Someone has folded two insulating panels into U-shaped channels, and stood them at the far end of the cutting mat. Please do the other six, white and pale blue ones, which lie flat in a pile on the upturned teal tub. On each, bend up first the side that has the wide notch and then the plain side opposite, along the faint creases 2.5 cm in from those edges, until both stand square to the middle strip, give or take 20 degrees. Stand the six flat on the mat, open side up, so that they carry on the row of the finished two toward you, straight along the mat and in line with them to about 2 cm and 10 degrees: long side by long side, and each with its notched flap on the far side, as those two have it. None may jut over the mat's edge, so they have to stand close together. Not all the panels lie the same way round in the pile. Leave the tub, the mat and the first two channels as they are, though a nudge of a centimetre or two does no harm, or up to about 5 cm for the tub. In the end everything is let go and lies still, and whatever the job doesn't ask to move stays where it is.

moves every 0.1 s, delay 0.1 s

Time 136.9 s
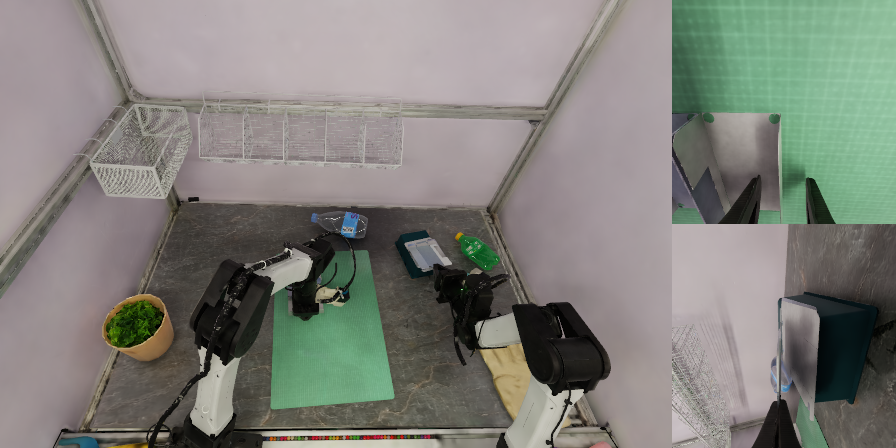C548 R587698394482527595503596473001 L493714364498600498510498401030

R502502494
R502499496
R502500496
R501500496
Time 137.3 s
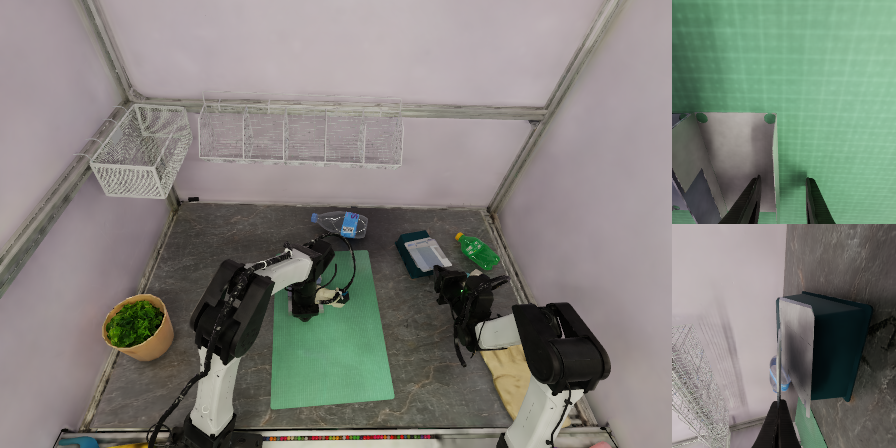C548 R587699393482527595503596473001 L493714364497600498510498401030

R502500496
R501500497
R501499498
hold
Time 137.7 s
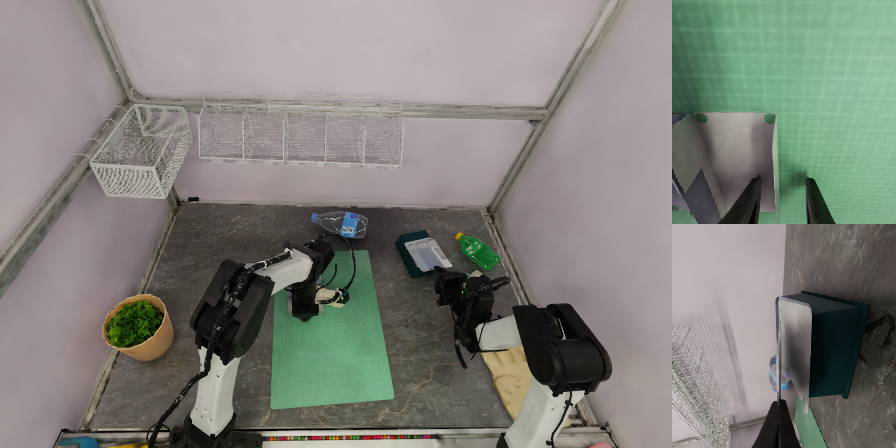C548 R587699393482527595503596473001 L493714364497600498510498401030

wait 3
R499494501502500501500 L500488500
R499488503505500501500 L501475500
R498480501507496499500 L501463501
R496475499507492497500 L502452504
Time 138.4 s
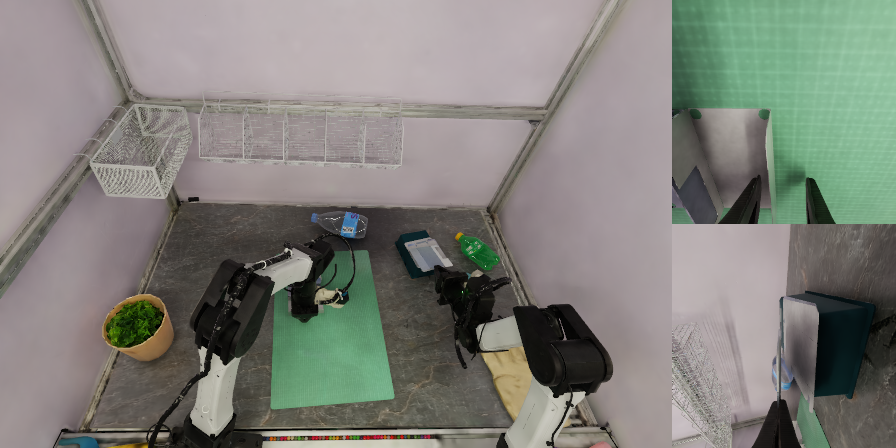C548 R587696393482524595503597476001 L493712364496600496510496401030

R491474494507488494500 L508449502504502494540
R489476490507486493500 L513450499504504489540
R485487485505486492500 L518453496503506486540
R483494482503485491500 L522455497503508484524
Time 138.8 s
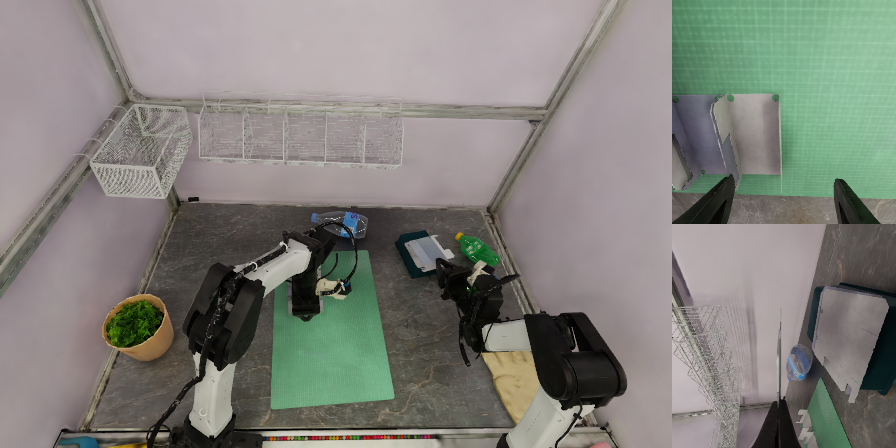C548 R584686391472516595510599486001 L495701364502600497508497400079

R481497481503485491500 L525456498504509482514
R480497481504485491500 L527456497505510481500
R479499480504485491500 L529455497506511481500
R478501479504485491500 L531455497507512481500
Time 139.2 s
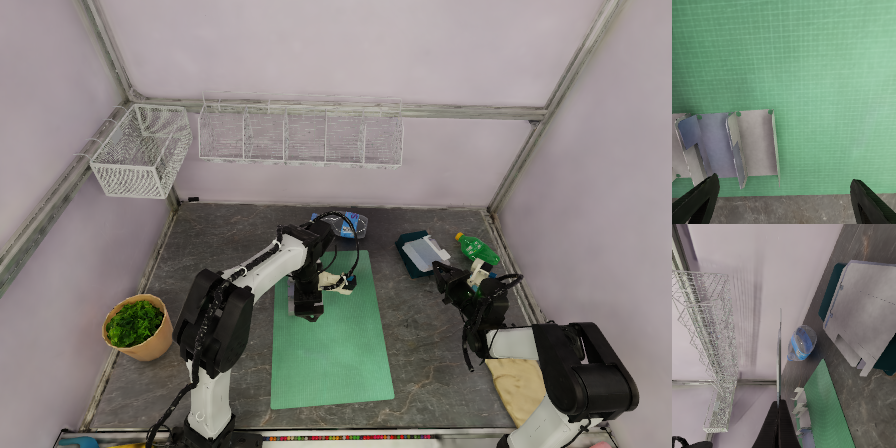C548 R580684385461514591520598493001 L500693362515599497501497400092

R478500479505485491500 L533456498508513480500
R477499479506485491500 L535457497509514480500
R475499479507484491500 L538458497510515480500
R474499478507484491500 L540457498512515479500
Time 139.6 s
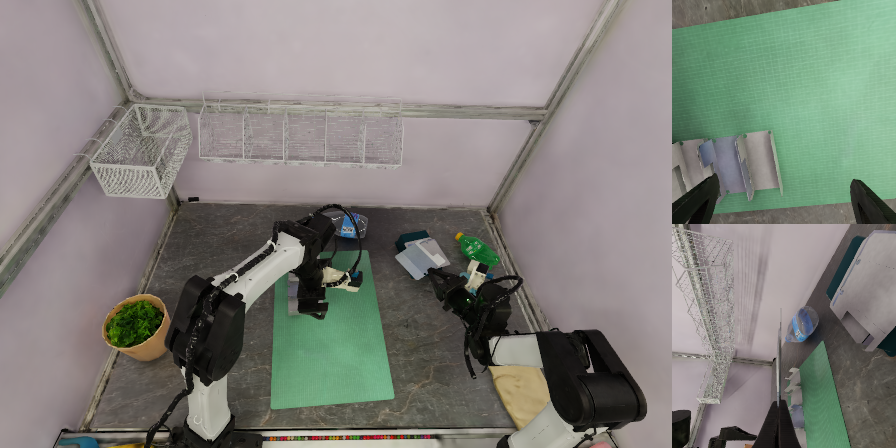C548 R575684380451514586528596501001 L507686360529596497490500400092

R475500478507484492500 L542458499513516478500
R475500478507484492500 L542458500515516478500
R475501478506484492500 L543460500516517478500
R475502477506484491500 L544462499517517478500
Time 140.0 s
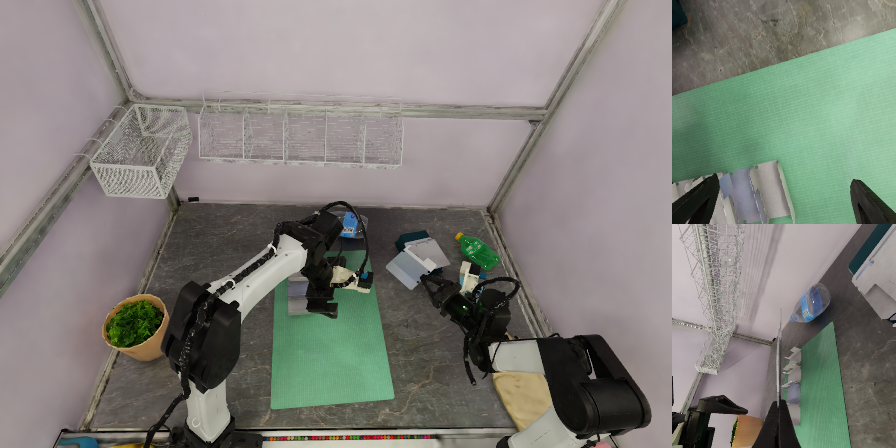C548 R569683374440512579535593512001 L517680359543591500478510403092

R476503476506484491500 L545466498518518478500
R476507476505484491500 L545469497518518478500
R478510478503485492500 L543471497518517479500
R480512480502486492500 L540470499518516480500
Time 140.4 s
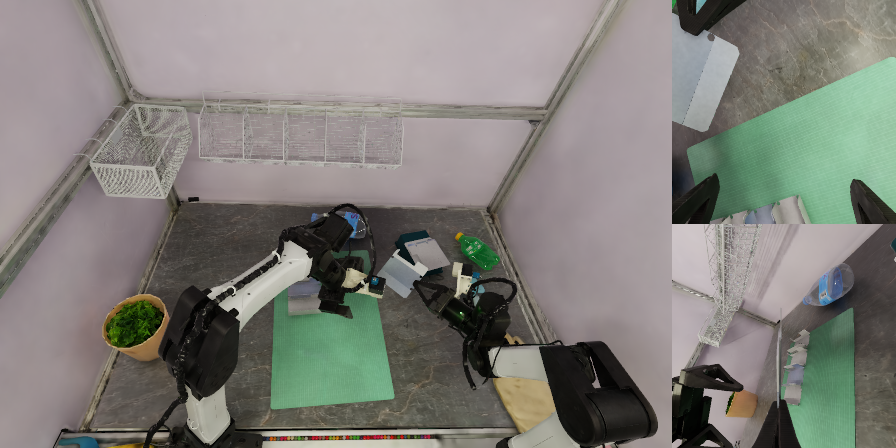C548 R562681368431510571539588525001 L527677357555583501466524409092

R483512482500488493500 L535470500518514481500
R488512486498492495500 L526470502515510484500
R489512488497493496500 L523471501514509486500
R490513489497494496500 L522471501513508486500
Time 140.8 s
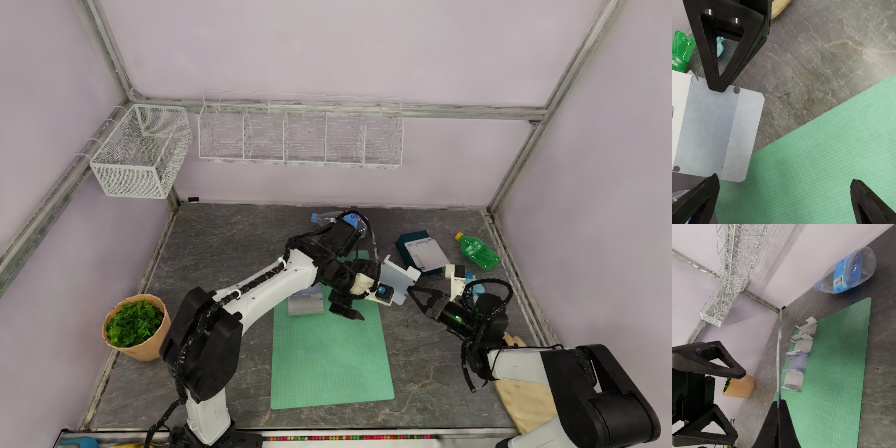C548 R559681365426511566541585533001 L534676356562578503460535415092

R490513489497493496500 L522473499512508487500
R491513490497494496500 L520474498512508487500
R491513490496494497500 L519473499512507488500
R491513490496494497500 L519473499511507488500
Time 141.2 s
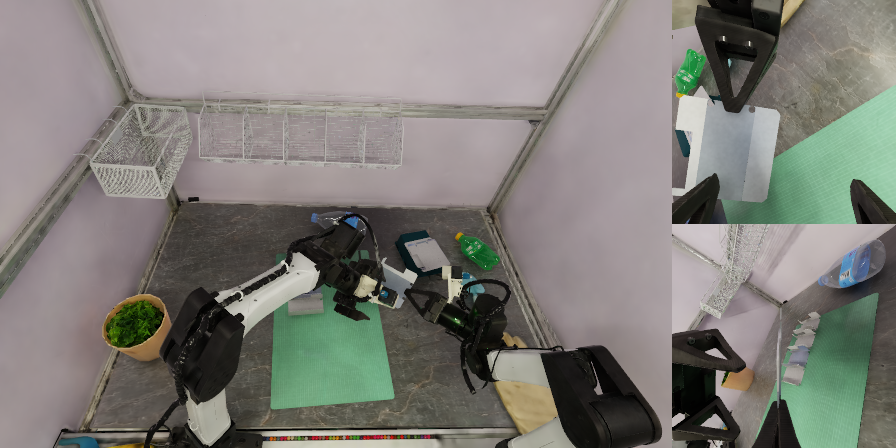C548 R557681363423511563542583536001 L537676356566575504458542419092

R492512490496494497500 L519472500511507488500
R494512492496495497500 L516473500510506489500
R495511493495497498500 L513475500508505490500
R495512494494497499500 L510476499507504491500
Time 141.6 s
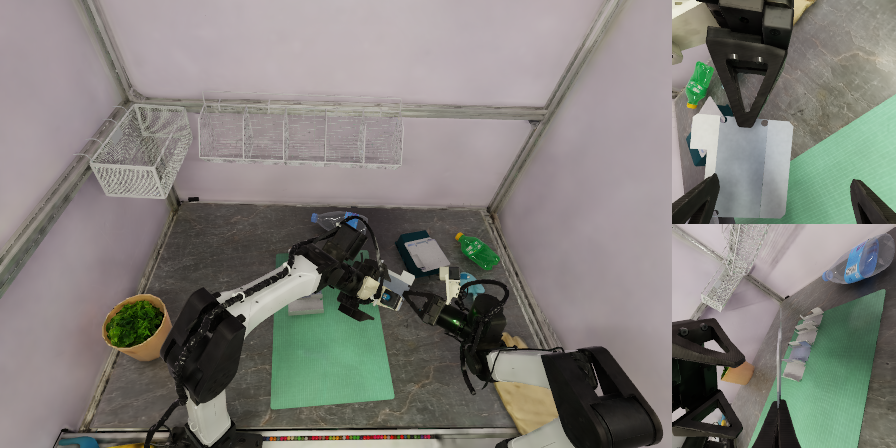C548 R556681362422512561543582539001 L539675356569573505457546423092

R496512495494498499500 L510476499506503491500
R496512496494498499500 L509477499506503492500
R497512496494498499500 L509476499506503492500
R497511496495498499500 L508477499506503493500
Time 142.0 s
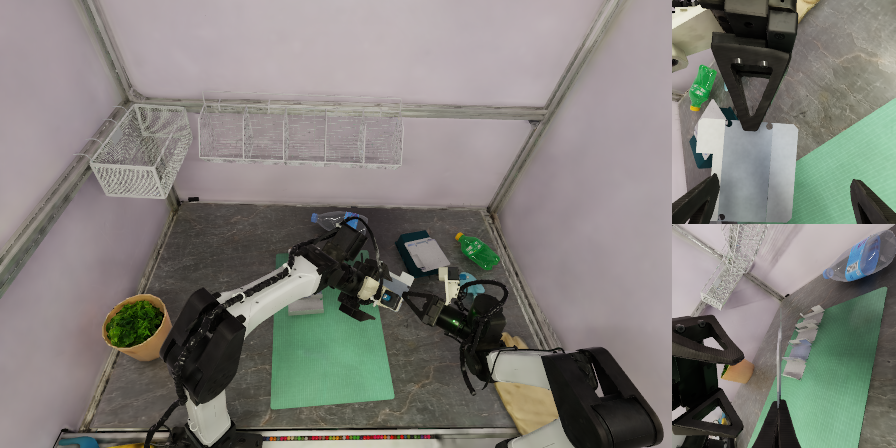C548 R555682361421513560543582538001 L540673356571570505457549424092

R498508498496499499500 L505483500504502495500
R499506498 L503491501502501497500
R499504499 L501498501
hold
